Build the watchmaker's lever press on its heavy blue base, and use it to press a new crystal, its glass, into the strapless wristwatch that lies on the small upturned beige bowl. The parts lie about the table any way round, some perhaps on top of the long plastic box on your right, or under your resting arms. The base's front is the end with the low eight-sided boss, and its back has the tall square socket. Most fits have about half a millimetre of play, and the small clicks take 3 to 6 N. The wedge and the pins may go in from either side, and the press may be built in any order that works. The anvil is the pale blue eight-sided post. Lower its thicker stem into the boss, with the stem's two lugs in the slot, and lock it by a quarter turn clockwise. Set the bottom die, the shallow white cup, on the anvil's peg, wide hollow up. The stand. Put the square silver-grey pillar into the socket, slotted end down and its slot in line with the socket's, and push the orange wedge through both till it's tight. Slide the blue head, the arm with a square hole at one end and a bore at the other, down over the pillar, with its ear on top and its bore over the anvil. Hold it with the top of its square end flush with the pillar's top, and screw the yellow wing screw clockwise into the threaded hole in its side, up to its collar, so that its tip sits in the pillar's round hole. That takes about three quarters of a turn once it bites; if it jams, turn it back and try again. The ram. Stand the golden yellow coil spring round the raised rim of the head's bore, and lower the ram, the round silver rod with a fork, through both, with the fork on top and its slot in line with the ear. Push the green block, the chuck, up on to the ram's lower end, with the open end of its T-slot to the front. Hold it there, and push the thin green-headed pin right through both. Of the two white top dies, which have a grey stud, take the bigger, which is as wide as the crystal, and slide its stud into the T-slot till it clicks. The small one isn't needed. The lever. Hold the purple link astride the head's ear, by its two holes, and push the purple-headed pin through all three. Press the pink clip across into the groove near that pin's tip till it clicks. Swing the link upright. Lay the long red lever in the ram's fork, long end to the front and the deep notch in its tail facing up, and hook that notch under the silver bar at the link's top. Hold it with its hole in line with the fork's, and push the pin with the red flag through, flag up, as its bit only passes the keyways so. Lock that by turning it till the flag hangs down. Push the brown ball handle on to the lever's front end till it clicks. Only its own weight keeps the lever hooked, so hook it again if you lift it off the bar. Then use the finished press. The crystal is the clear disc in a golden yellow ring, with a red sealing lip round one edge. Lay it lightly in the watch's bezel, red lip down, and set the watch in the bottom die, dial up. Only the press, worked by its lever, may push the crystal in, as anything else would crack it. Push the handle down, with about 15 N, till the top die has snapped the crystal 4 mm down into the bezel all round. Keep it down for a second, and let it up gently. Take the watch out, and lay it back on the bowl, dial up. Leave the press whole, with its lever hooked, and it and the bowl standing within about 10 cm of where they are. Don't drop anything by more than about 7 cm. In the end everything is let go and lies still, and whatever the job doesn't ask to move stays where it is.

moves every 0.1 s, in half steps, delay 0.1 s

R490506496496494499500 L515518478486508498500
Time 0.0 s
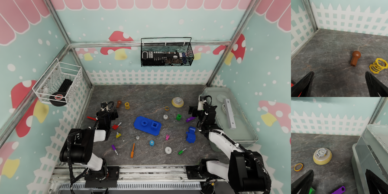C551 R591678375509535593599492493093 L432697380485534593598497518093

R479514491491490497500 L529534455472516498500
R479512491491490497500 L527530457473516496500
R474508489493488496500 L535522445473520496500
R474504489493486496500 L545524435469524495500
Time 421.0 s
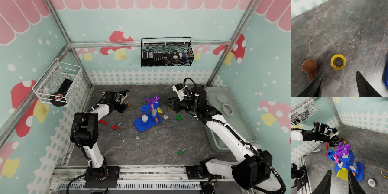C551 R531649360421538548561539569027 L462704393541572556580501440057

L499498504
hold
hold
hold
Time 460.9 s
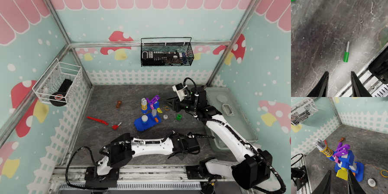C551 R531649360421538548561540569027 L555703306526593526565503424037

L505520483486518512500
L510520487486516512500
L505522491486514512500
L503520494489512512500
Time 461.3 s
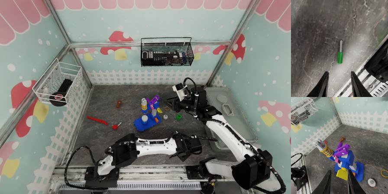C551 R531649360421538548561540569027 L557706304525595519559501419037

L498516496490510510500
L500514500492508509500
L500514503492506509500
L499512504493506507500
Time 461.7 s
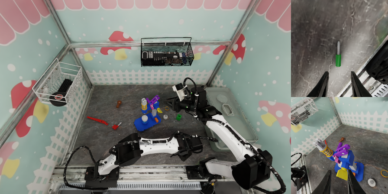C551 R531649360421538548561540569027 L559709304523596515557499418037

L496508502494506506500
L494502497496504507500
L493500496496504507500
L493500496497504506500
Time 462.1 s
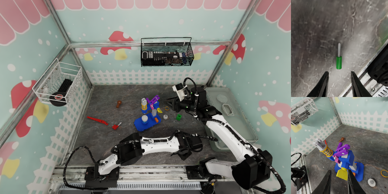C551 R531649360421538548561540569027 L559710305522596514556499417037

L491502495497504506500
L493502496497502506500
L494502497
hold
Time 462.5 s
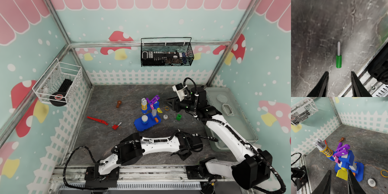C551 R531649360421538548561540569027 L559710304521597513555499416037

hold
hold
hold
hold
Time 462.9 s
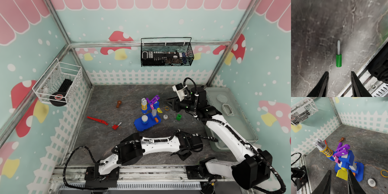C551 R531649360421538548561540569027 L558710304520597512555499416037

L510514507500500497500
L516526510500500494500
L519528509
L516532507
L510532504
L506532503
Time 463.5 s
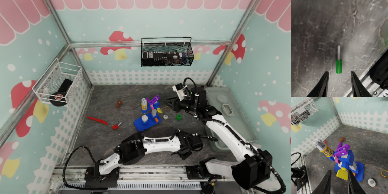C551 R531649360421538548561540569027 L560713305522597512555498416037

L503530503
L501528501
L500528500500500503500
L499530501
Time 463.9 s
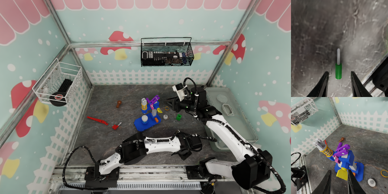C551 R531649360421538548561540569027 L561716306522597512555498416037

L499530501
L499520501
L501512501
L499510501
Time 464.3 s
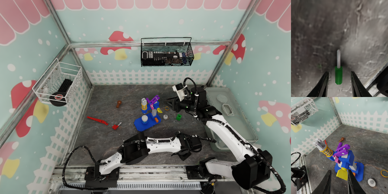C551 R531649360421538548561540569027 L561719306520597512555499416037

L497510500
L497510500
L496510499
L497508500
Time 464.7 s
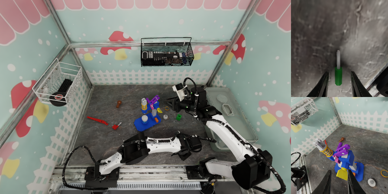C551 R531649360421538548561540569027 L561719306521597512555498416037

L499504501
hold
L500500500500500500468
L499500501500500500468
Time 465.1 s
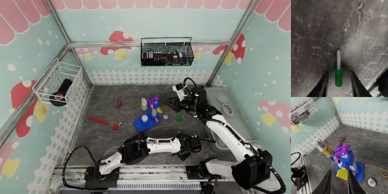C551 R531649360421538548561540569027 L561720306521597512555498416029

L499500501500500500485
L499500501500500500494
L497500500500500500494
L497500500500500500494
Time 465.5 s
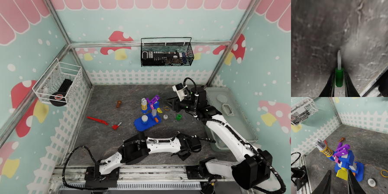C551 R531649360421538548561540569027 L561720306521597512555498416013

hold
hold
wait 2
L493482499499502504490
L487466496499504507490
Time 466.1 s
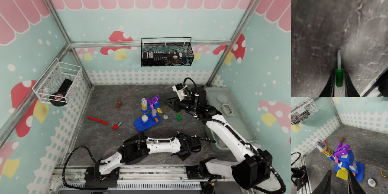C551 R531649360421538548561540569027 L561720306521597512555498416013

L483440498500514506490
L482414499499524501490
L475394506501528496490
L465378514501530490490
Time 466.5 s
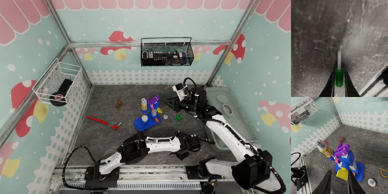C551 R531649360421538548561540569027 L557720306516598510551501414013

L461376518501530487490
L445396517501528490490
L435418516500526494490
L431432512500524497490
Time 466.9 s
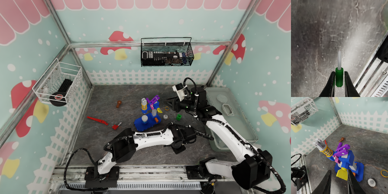C551 R531649360421538548561540569027 L550704310521597509539500408013

L431434514501524496490
L431432517501524493490
L445440511501520493490
L444444513501522493490
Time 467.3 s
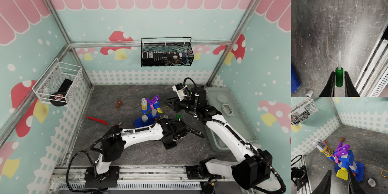C551 R531649360421538548561540569027 L539699314520598507531500405013

L439450511500524494490
L445458508498522496490
L441458513500522494490
L438460513501524493490
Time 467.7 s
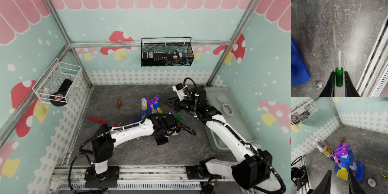C551 R531649360421538548561540569027 L527694318521598505523500403013

L428464512500524494490
L425464517501524493490
L427466519503526491490
L428472514501526493490
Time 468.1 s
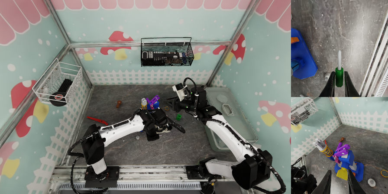C551 R531649360421538548561540569027 L514692322521598503516500401013

L427480516501526493490
L430484516501526493490
L434488514501526493490
L437490514501526493490
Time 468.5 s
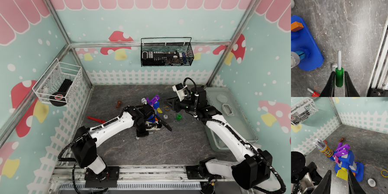C551 R531649360421538548561540569027 L501692327522598502508500400013

L437494517503528491490
L456492508503524491490
L458496509503526491490
L455500512504528490490
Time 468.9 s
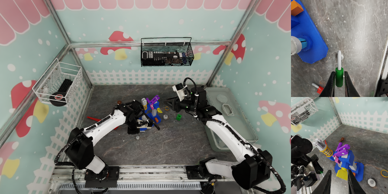C551 R531649360421538548561540569027 L489694332521598500501500400013

L452504515504528490490
L445512523505526491490
L452516524508530491490
L451520528510530490490
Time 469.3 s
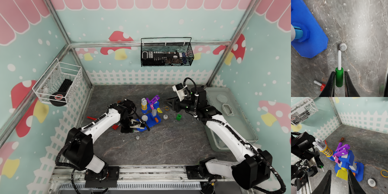C551 R531649360421538548561540569027 L478699335521598498492500400013

L454532528508530491490
L460540528505530491490
L469544523504528493490
L483548517501524493490
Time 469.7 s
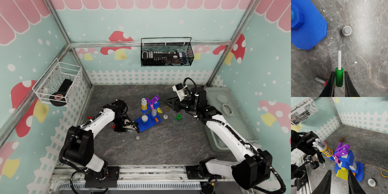C551 R531649360421538548561540569027 L467706339522598498482502402013

L498550514503518491490
L509550508501512493490
L513548504500506492490
L514532502500502492490
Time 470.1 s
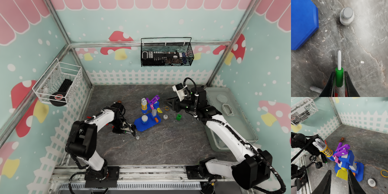C551 R531649360421538548561540569027 L464716339521598496475501403013

L514518502500502492490
L514508502498502493490
L514504500498500493490
L514502500497500494490
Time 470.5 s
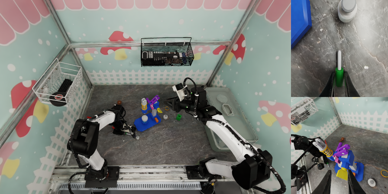C551 R531649360421538548561540569027 L464720339521598496475502403013

L513502495496500493490
R509506508503512497500 L513502495496500493490
R517512519507524496500 L513502495494500494490
R530526521511538491500 L513502495494500494490
R539534517514548491500 L513500495496502496490
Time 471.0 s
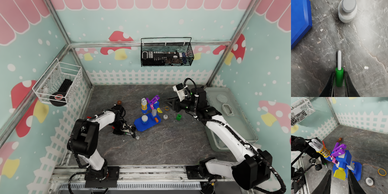C551 R532650361423538551564539567027 L464720339522597496475502403013

R541534512515554490500 L510500496496500496490
R544532512518556490500 L507500498
R547534512520558491524
R551536513520558491524
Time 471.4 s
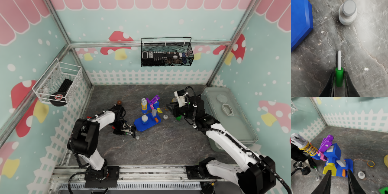C551 R536658361437541566578532554027 L465720339524597495475502403013

R553538511518560492515
R554536510520560494500
R554536507521560495500
R555538506521562495500
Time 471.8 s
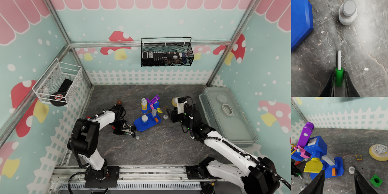C551 R541670359460541582592522533051 L465720339524597495475501403013

R554536507523562497500
R554538507523562497500
R555548506521562498500
R555552503521560498500
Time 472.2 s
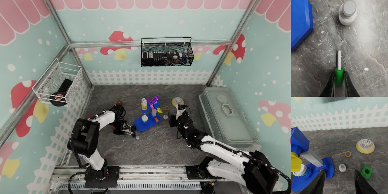C551 R546680359484537591598515511051 L465720339524597495475501403013

R554552502521560498500
R551550502521560498500
R550550503523558497500
R551546502521556495500
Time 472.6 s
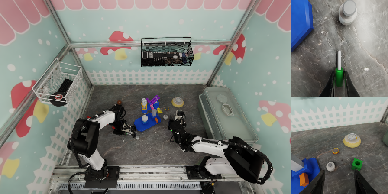C551 R551693359509533594599509488051 L465720339524597495475501403013

R544528500518544498500
R538518501518540498500
R531512502516534498500
R526520502513532495500
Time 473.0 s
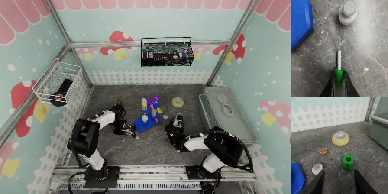C551 R557701359528528592595505469051 L465720339524597495475501403013

R521516504511528494500
R516504501511520497500
R516502501508518497500
R514502502508518497500
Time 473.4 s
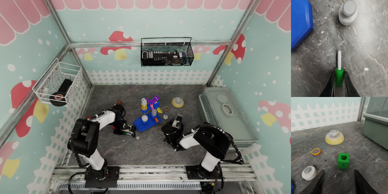C551 R559705360537526589592504460051 L465720339524597495475501403013

R513508504506518494500
R517514502504518490500
R520514500503518489500
R520514500501516487500
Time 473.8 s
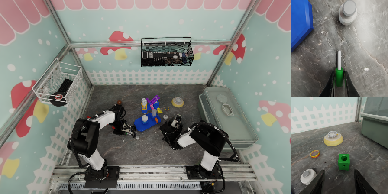C551 R559706361541524588590506456051 L465720339524597495475501403013

R518506498501514490500
R518502495501512490500
R518500495501510493500
R517500494500508492500
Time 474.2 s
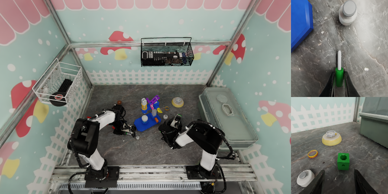C551 R559707362545523587588505453051 L465720339524597495475501403013

R515500495500508492500
R515500495500508492500
R514500497501508493500
R511502497500504494500
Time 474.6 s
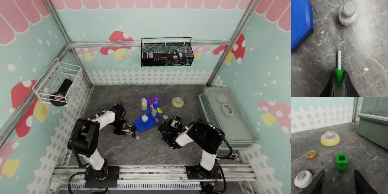C551 R560707362547522586587503452051 L465720339524597495475501403013

R506502497
hold
R500504503500502497500
R502510507500504497500
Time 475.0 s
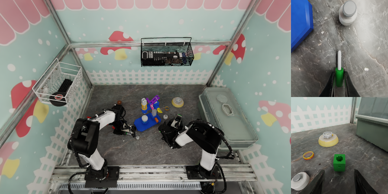C551 R561707362548521585587502450051 L465720339524597495475501403013

R500512511498506496500
R499508510
R499502507
hold
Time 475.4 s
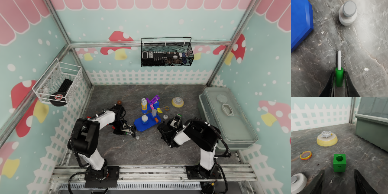C551 R561709363551520583585499448051 L465720339524597495475501403013

hold
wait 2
R500504514503498503500 L501500499500500500516
R502506527504496504500 L501500499500500500516
R508512532504496504500 L500500497500500500513
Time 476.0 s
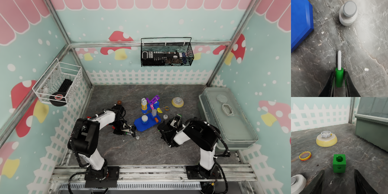C551 R562709364552520583585500447051 L465721339524597495475501403020

R506514534502494504500 L498494496
R502516527500492506500 L496486493499500501500
R501516523499492504500 L493480490
R498512520499492504500 L488466492494490503507
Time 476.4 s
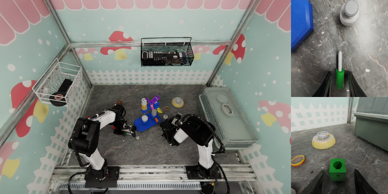C551 R565712368554519582583500445051 L465721339524597494475500403027

R496510518499492504500 L487454496494480503507
R493506516500492506500 L489450503496480502500
R493508516500492503500 L492456509490438504500
R496510516500492503500 L493466507479398508500
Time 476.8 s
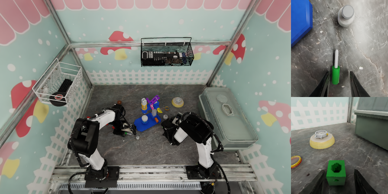C551 R567714369554519582583500445051 L464718338523597491483495402033

R495508514500492503500 L496474504471368511500
R492502512500492506500 L496476507468352511500
R486498509500492506500 L496476510466346512500
R486498509500492506500 L496476510466344512500
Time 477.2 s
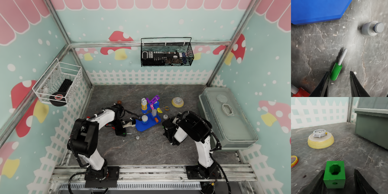C551 R568715370554520582583499445051 L465717338523597489539481410033

R487498507502492504500 L497476511466344512500
R487498507500492503500 L496476513466344512500
R489498506500494503500 L496476513468344513500
R493498504 L495476514468344513500
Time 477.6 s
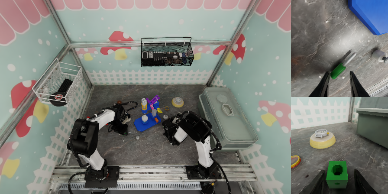C551 R567715371553520583584500446051 L465717338524596487590473465033

R496498502 L495476514468342513500
L495476514468342513500
L493478516466344515500
L493478516468344516500
